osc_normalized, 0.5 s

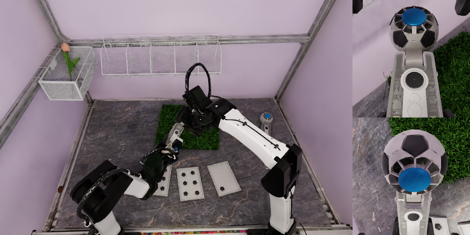R 386 27 225, 43 38 -82, -33 -78 -53, 73. L 364 82 145, 93 -35 -7, -33 -79 -51, 46. Camera -120 67 878, 64 -1 -77, -2 -100 -1

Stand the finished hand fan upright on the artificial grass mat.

[0.066, 0.024, -0.101, 0.000, 0.000, 0.000, -0.58, 0.001, 0.002, 0.000, 0.000, 0.000, 0.000, 0.99]
